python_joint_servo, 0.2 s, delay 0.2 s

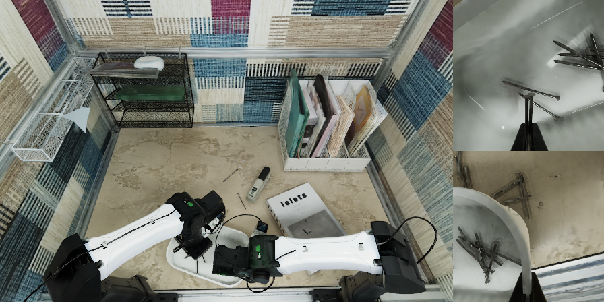R joints 83 95 70 -61 17 103, 90 -4 99, 28 4 -96, -34 -93 -13, 5. L joints -48 77 56 -71 0 -1, 134 153 100, -5 3 -100, -74 -67 2, 5. Camera -112 62 886, 62 -2 -78, -2 -100 0
right.servo_j([1.443, 1.659, 1.228, -1.061, 0.294, 1.793])
right.gripper.move(0.005)
left.servo_j([-0.842, 1.345, 0.975, -1.239, 0.001, -0.012])
left.gripper.move(0.005)

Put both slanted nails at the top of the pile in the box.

right.gripper.move(0.000)
left.servo_j([-0.840, 1.368, 0.970, -1.160, -0.012, -0.010])
left.gripper.move(0.018)
